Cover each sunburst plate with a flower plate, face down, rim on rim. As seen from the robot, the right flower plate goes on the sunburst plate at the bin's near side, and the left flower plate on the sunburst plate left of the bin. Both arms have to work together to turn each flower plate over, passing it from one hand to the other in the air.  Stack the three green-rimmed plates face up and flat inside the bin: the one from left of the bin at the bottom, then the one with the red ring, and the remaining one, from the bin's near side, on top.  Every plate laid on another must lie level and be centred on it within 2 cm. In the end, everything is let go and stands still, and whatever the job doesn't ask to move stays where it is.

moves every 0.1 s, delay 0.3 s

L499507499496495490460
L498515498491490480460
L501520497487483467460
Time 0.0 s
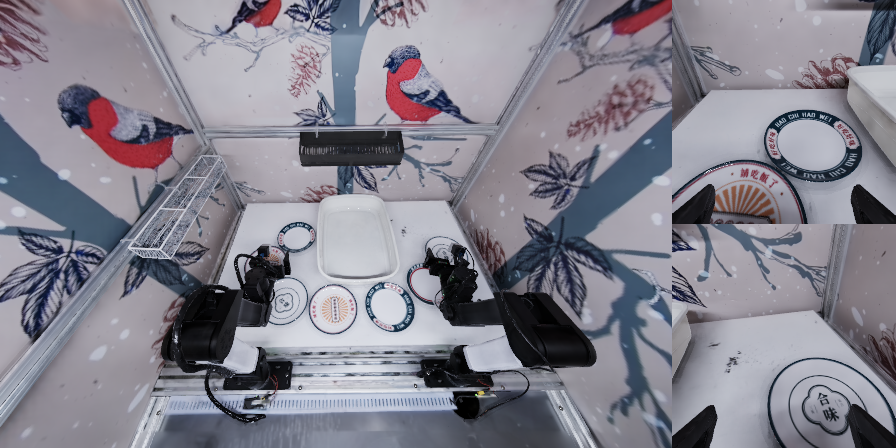C550 R601669356518516597598503481094 L442671357500518598600502500094

L502520497486478458474
L505515499487473452484
L506513500487471449500
L508513499487469449500
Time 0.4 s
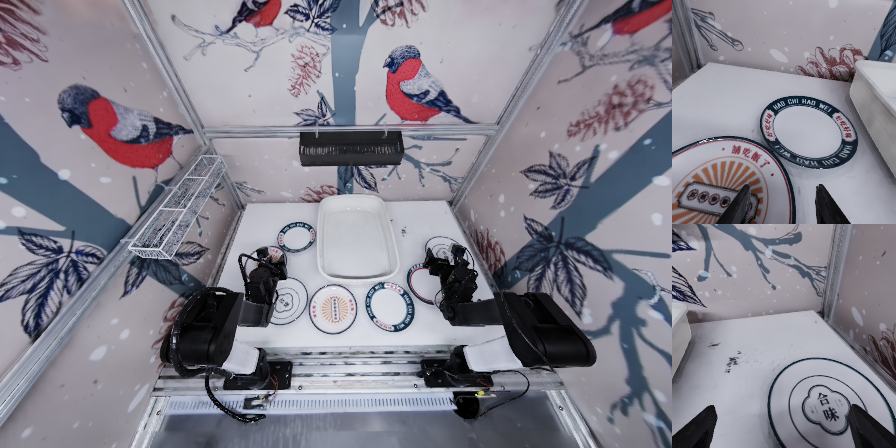C550 R601669356518516597598503481094 L443676356497528596598483508038

L509512498487467449500
L511513496485466450500
L512513494484466451500
L513509495485466453500
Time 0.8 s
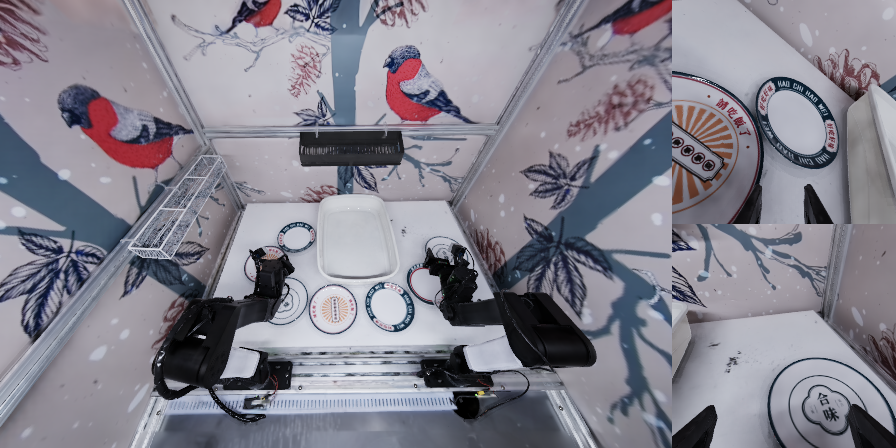C550 R601669356518516597598503481094 L448679357491543590575443534029

L514506495485467454500
L514505508491474463500
L513507520496482471500
L508520523496490484500
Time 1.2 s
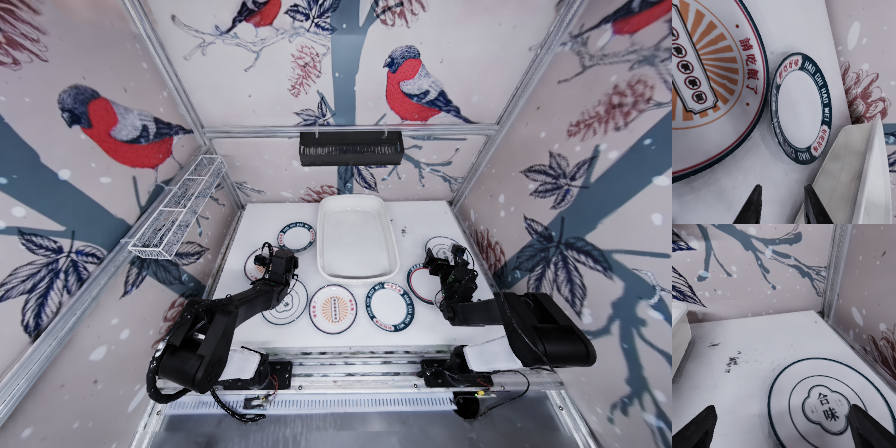C550 R601669356518516597598503481094 L453680358491559580528424559029

L503527522496495493500
L501515518499498497500
L500501514502499498500
L500491511504499498500
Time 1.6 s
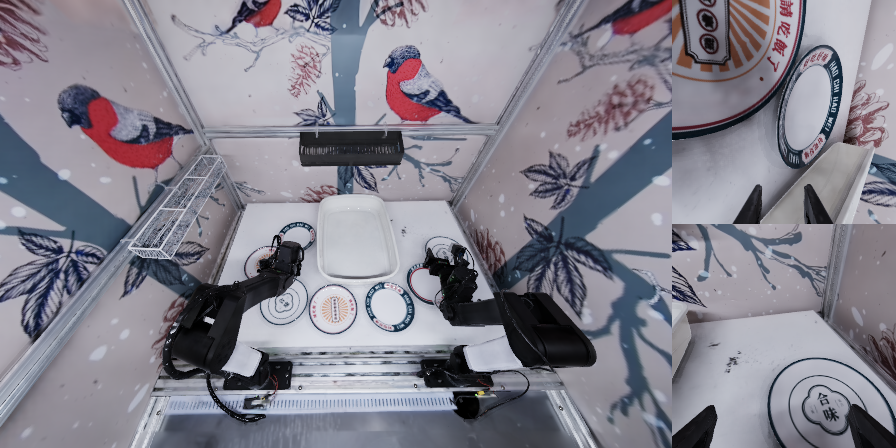C550 R601669356518516597598503481094 L457685362492566574498425566029

L501490510504499498500
L500491509503499498500
L500492508502499498500
L500494506
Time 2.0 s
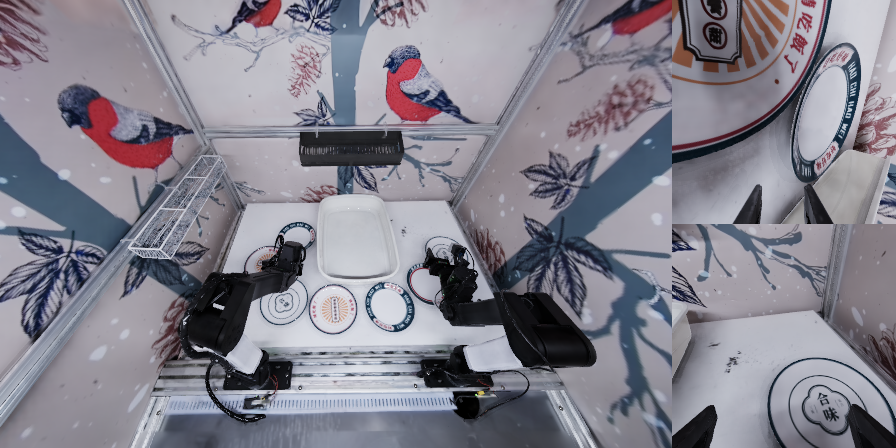C550 R601669356518516597598503481094 L457689364492568573497427568029

L500498503
hold
hold
hold
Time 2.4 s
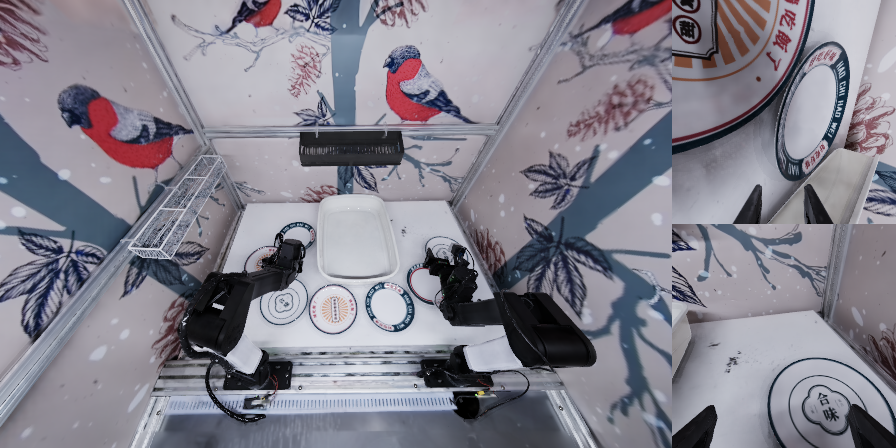C550 R601669356518516597598503481094 L457687366493566575495425566029

hold
hold
hold
hold
L499502499
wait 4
L497508508
L494516517
L495518522
L498512522503502501500
L502501520505503501500
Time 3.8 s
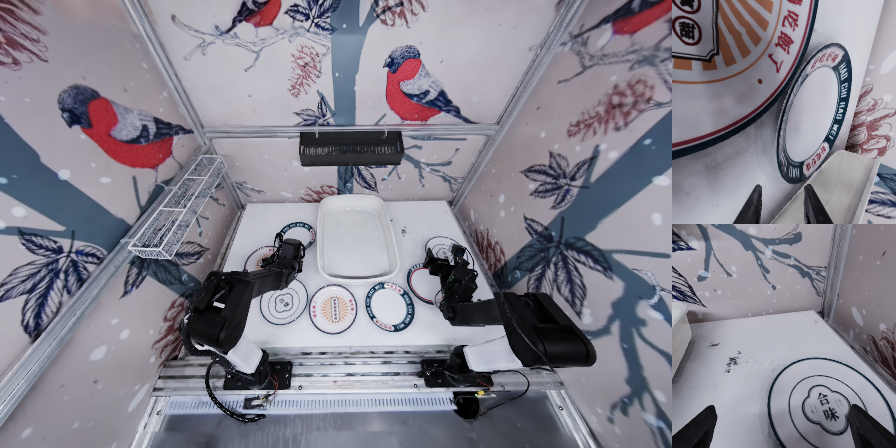C550 R601669356518516597598503481094 L456689367493567574494426567029

L502496518505502500500
L501496512504502500500
L501496507503502501500
L501496504502502501500
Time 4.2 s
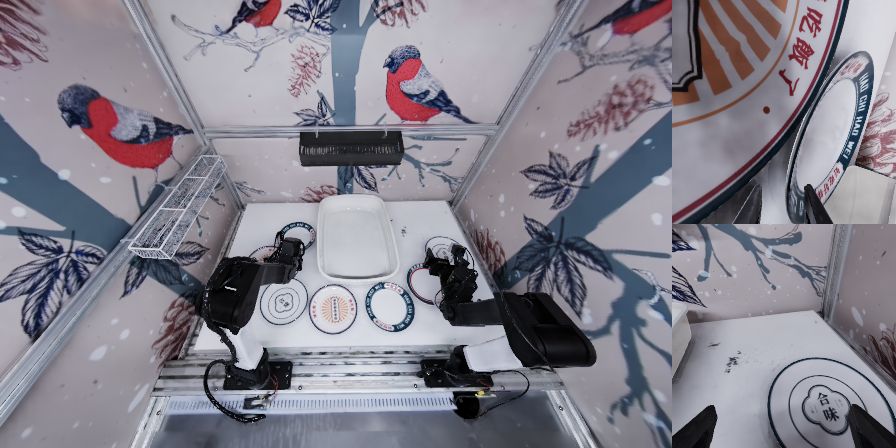C550 R601669356518516597598503481094 L455695372492568572494427568029

L502496503
L501496503
L501497503
L501497503
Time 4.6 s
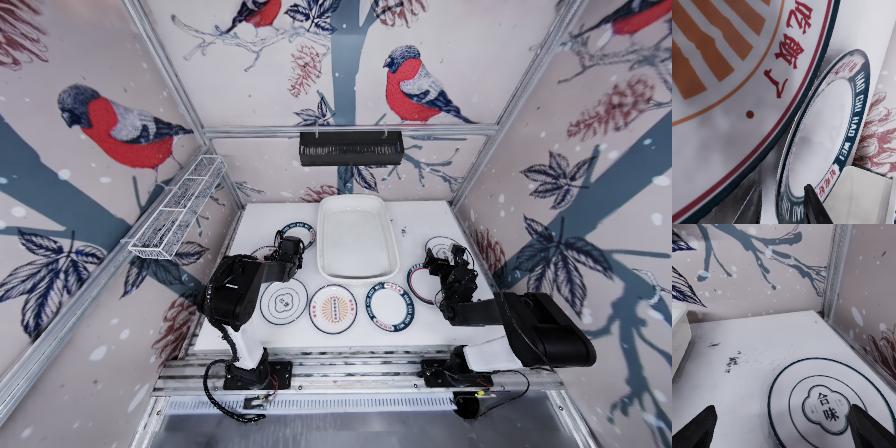C550 R601669356518516597598503481094 L455695374493568573494426567029

L501497503
L501498502
hold
hold
hold
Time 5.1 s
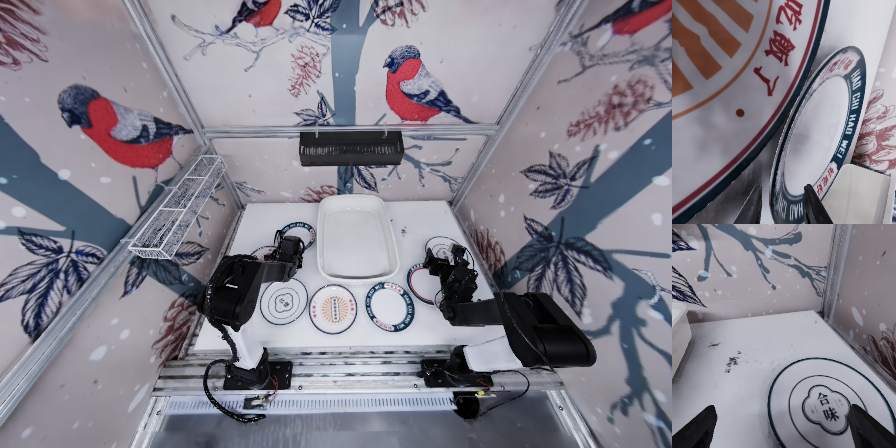C550 R601669356518516597598503481094 L455694374493567574495426567029

hold
R499512491490500493460 L500501500500500500471
R498524483481500486460 L500501500500500500471
R495532467471499476460 L500498501501500500490
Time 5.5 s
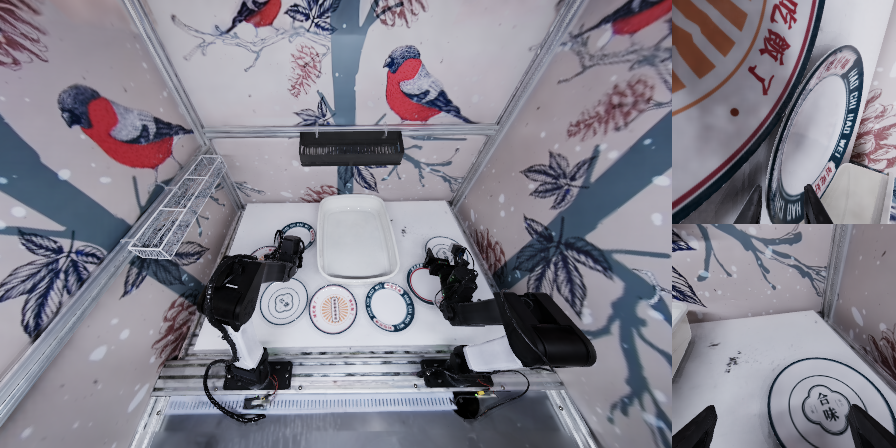C550 R601669356518516597598503481094 L455694375493566574495425566029

R493538455463498468478 L499496500502500500500
R492540445459495463488 L496481501507500501500
R494540439456494460500 L493467501511501502500
R497539435455492457500 L488462491506501503496
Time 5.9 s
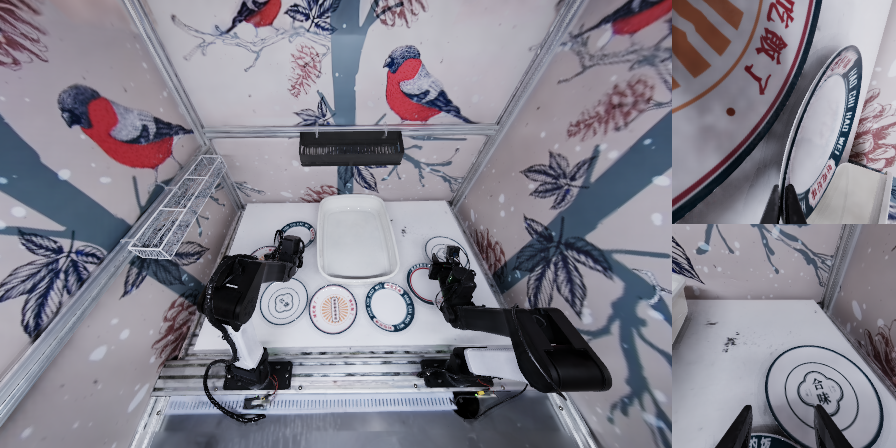C550 R599672352518527595598488484039 L455693375493566575495425566005

R499533433455490455500 L484459481500500503496
R501522436460487455500 L490445482497499502497
R502512438464484455500 L497437484495499501497
R503508439466482458500 L518427498502499499497
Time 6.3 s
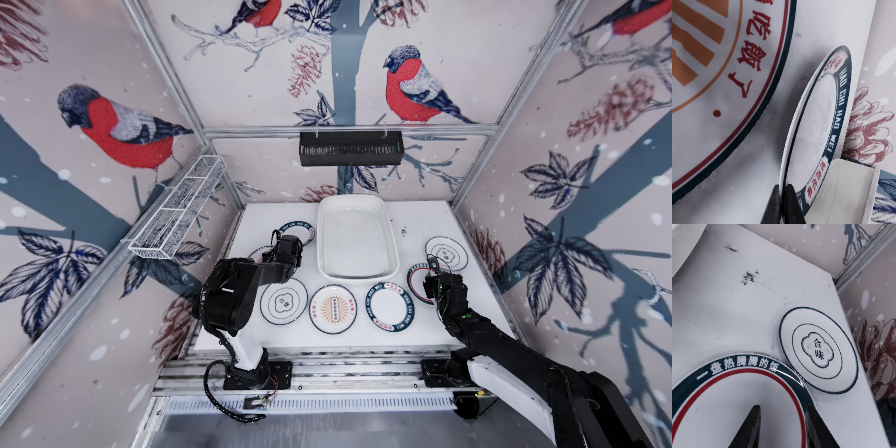C550 R591679337520550584588453506033 L453688374493563577497423563004

R504504442468481461500 L535420508510499497497
R499503457476482468500 L557436510513501496497
R495503471483483474500 L567451509514501495497
R501513485489489481500 L569470507512500495497
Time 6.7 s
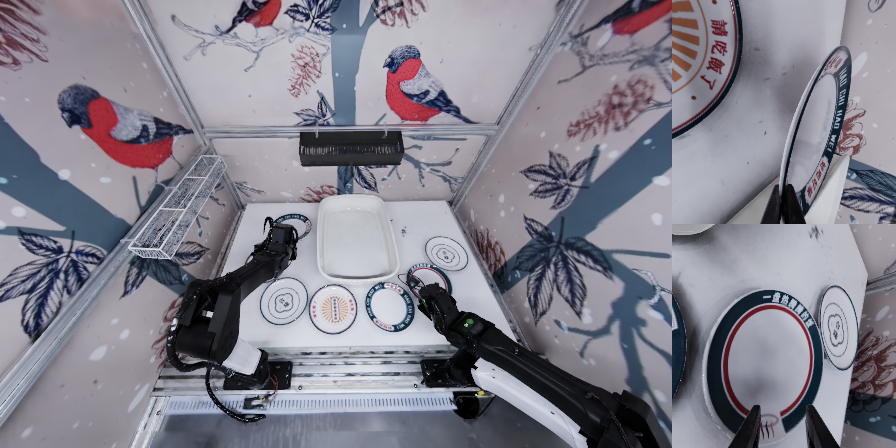C550 R584682320522566572560433543033 L454670373493564576498423564004

R507519494494495487500 L569484508509500496497
R510513499498498491500 L569494509509500496497
R510509499500499493500 L571493511510500495497
R508502500501500495500 L570492514514500491497
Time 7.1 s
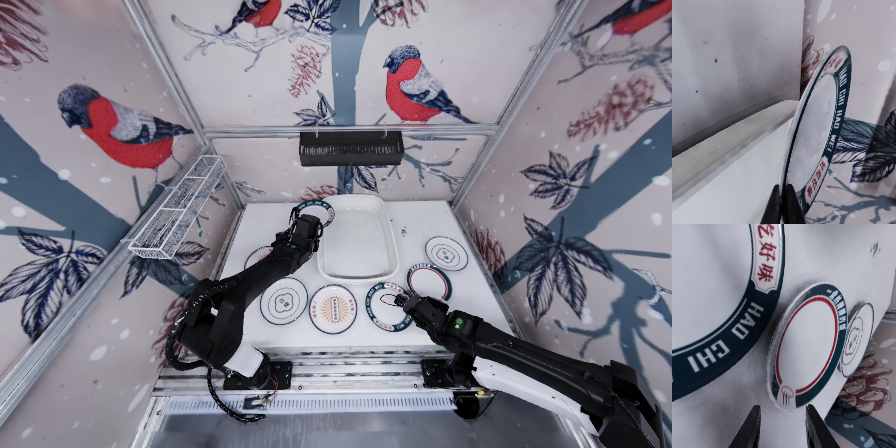C550 R579686312523574563534433566033 L479659375502557582501418557004

R507500500501501496500 L569492518517499487497
R509501499500501495500 L552502518515498488497
R509501498500501495500 L538512517511497491497
R509501498500501495500 L521514517508496494497
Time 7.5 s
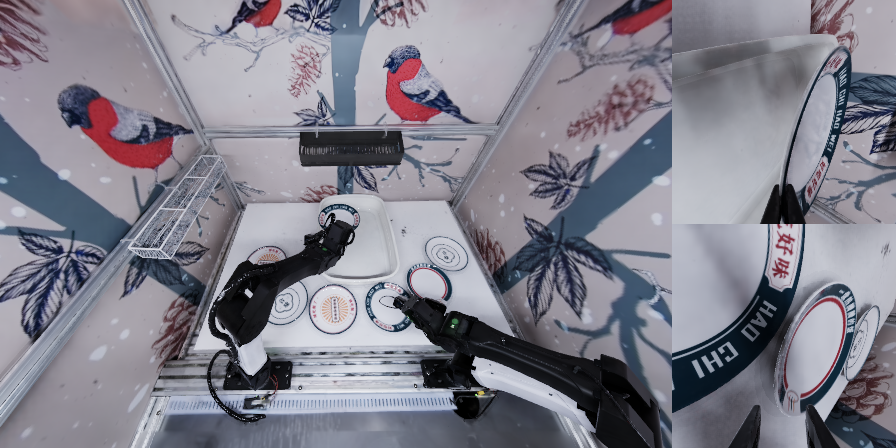C550 R579688312524574563531433567033 L504666376509556583506417555004

R507500498500501496500 L511513518505495497497
R506500499500501497500 L506497515506495496497
R504500499 L504484513507495495497
R503500499 L501476510508495494497
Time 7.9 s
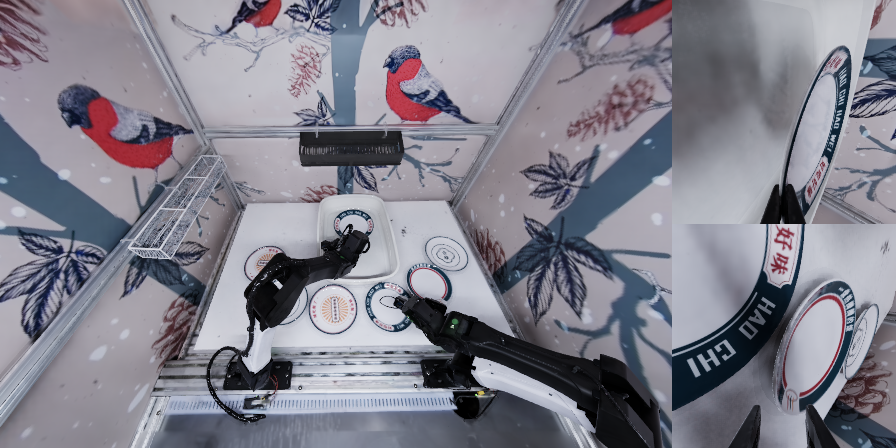C550 R580689312525573563531432567033 L517679377513554583506416554004

L501474510509495494497
L500477509508495495497
L500478508507495495497
L500480507506496496497
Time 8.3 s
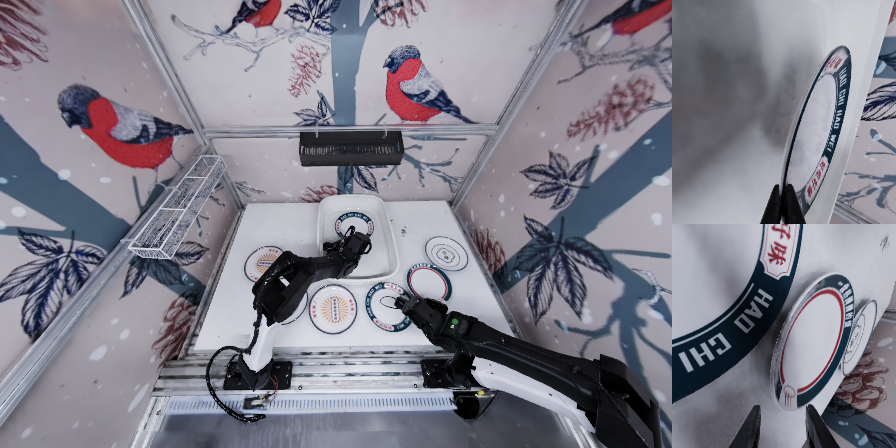C550 R581688312527573563530431566033 L518683379512555583506416555004

L501484505505498497497
L501489502503499498497
L500493500
L500494500
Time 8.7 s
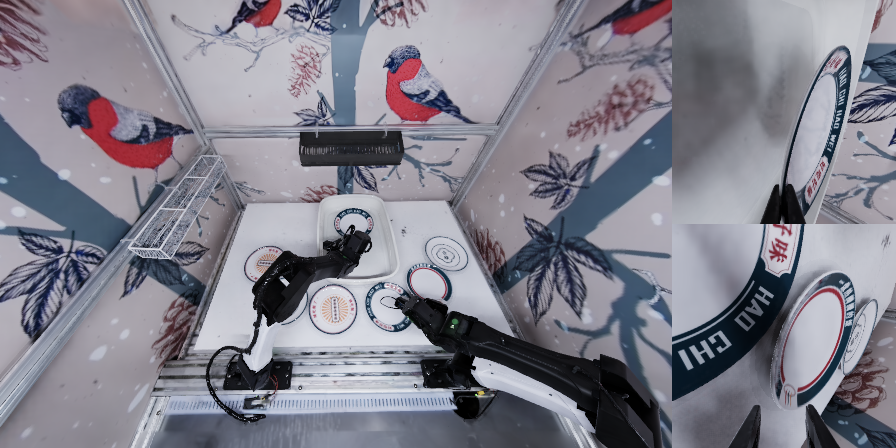C550 R581688311528573563529431567033 L518679381510551586502414551004

L500495500
L501495499
L501495499
L500496499
L500496500
L500497499
hold
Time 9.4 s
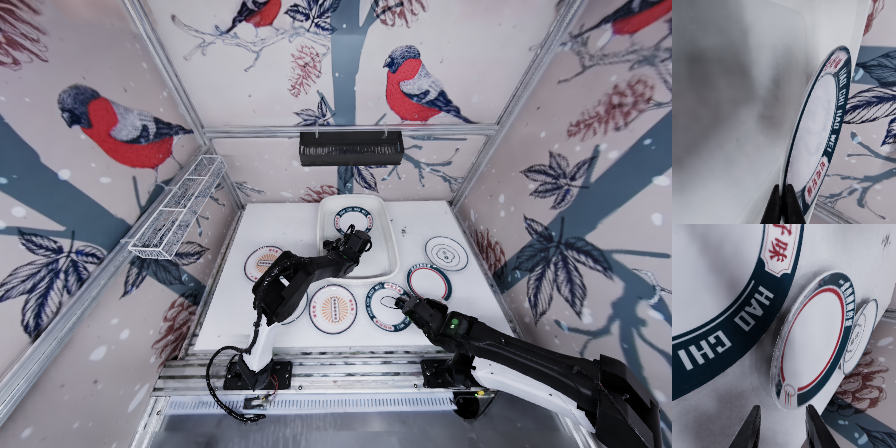C550 R582688311528573563529431567033 L518678381510549587501413549004

hold
L500503499
L500503499
L500503499
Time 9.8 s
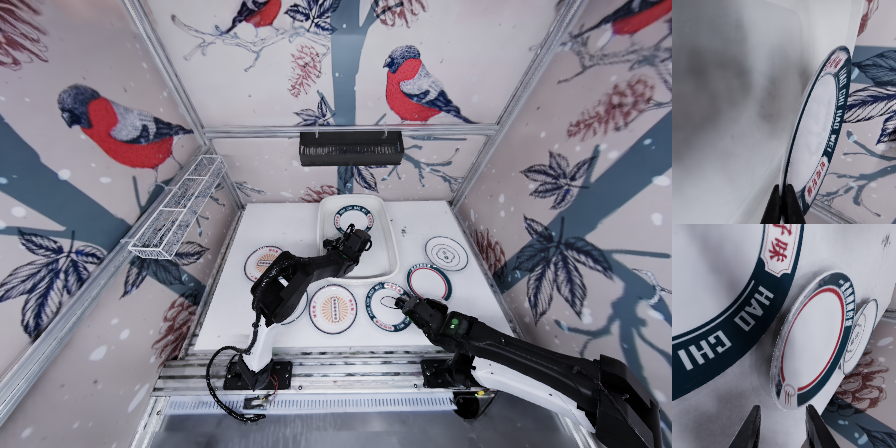C550 R582688311528573563529431567033 L518676381510548587500413549004

L500503499
L500503499
L500503499
L500503499
R502508506 L500516501496500502497
R504515513 L500529503494500504497
R505518517 L501541504491500506497
R499517519500497502500 L501553506489500507497
R493510519502495504500 L498556503489500508497
R490505517503495504500 L495551500490499507497
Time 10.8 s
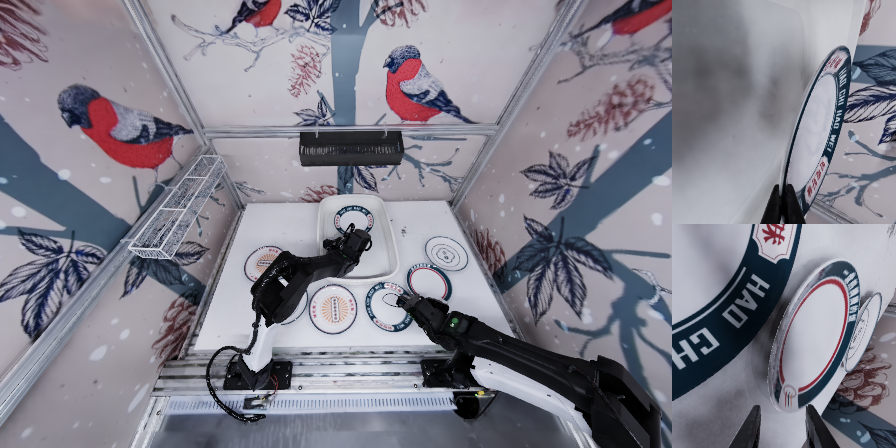C550 R585691313531573561530431566033 L518677382510549586501413550004

R490502513502495504500 L494539499493499506497
R490499509502496504500 L496529501495499504497
R492499506501497503500 L497523502496499502497
R493500504501497503500 L497522502496499502497
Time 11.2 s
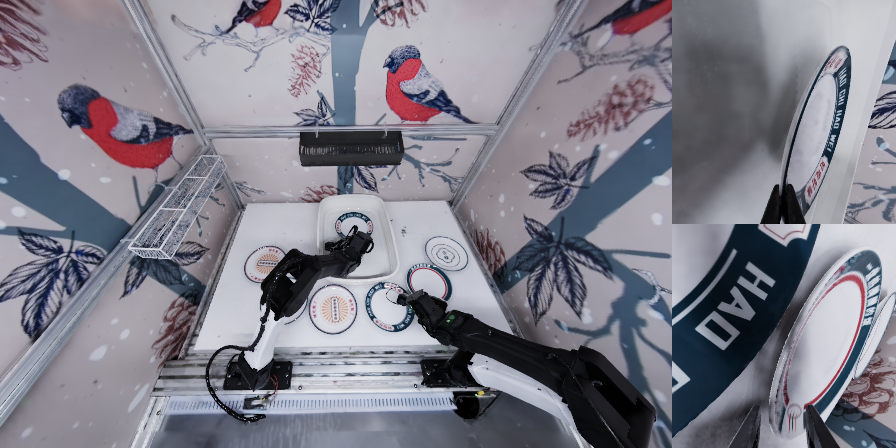C550 R587696316532573560529432567033 L519687382508556582506417556004

R493500503501498503500 L497522501496499503497
R494500503501498503500 L496523501496499503497
R495500502 L496523501496498503497
R497500501 L496524500496498503497
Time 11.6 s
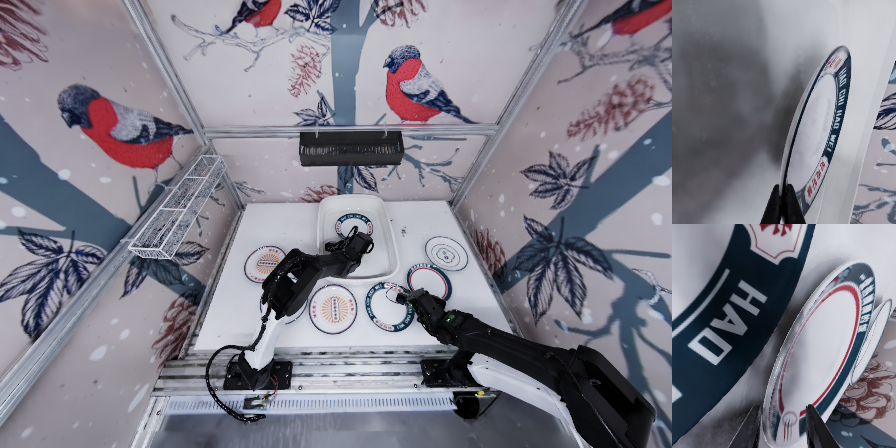C550 R586696318530573562528431567033 L519688382508556582506417556004

R498500500 L495521500497499503497
L495513499498499502497
L497505500
L497505499
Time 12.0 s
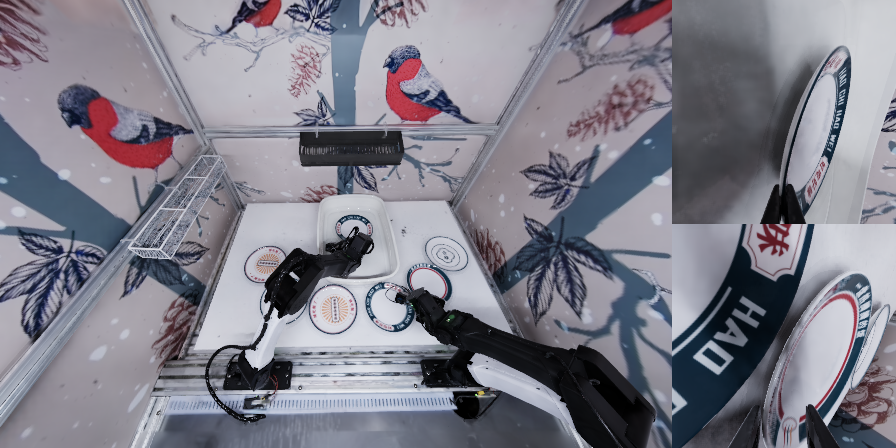C550 R584696318528573562528432567033 L519692383507558581507419558004

L498504498
L498504499
L498504499
L498504498
L498504499
L498504499
L498504499
L498504498
L498503498
L498504498
